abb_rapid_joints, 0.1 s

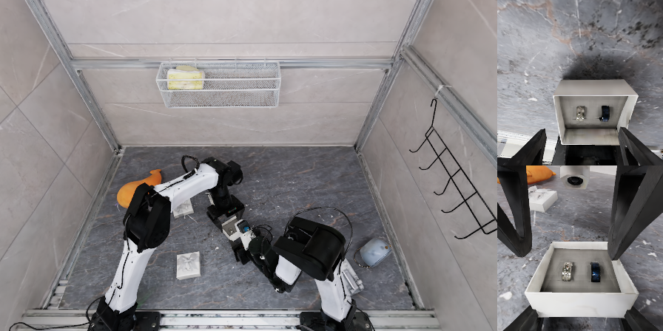R joints 52 114 20 68 14 7, 273 -22 23, 73 54 -41, 59 -81 -1, 69. L joints -37 132 111 -77 19 -70, 302 12 64, -30 -19 -94, 57 -82 -2, 71. Camera -129 -57 880, 65 0 -76, 0 -100 0
T_ROB_R: MoveAbsJ [52.3,113.6,20.4,68.2,13.9,7.5], vmax, fine, tool0;
T_ROB_R: g_MoveTo 68.5;
T_ROB_L: MoveAbsJ [-37.1,131.7,110.6,-77.0,19.2,-70.5], vmax, fine, tool0;
T_ROB_L: g_MoveTo 71.4;

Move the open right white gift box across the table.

T_ROB_R: g_MoveTo 66.1;
T_ROB_L: MoveAbsJ [-36.6,130.3,110.6,-77.4,19.0,-70.5], vmax, fine, tool0;
T_ROB_L: g_MoveTo 66.1;
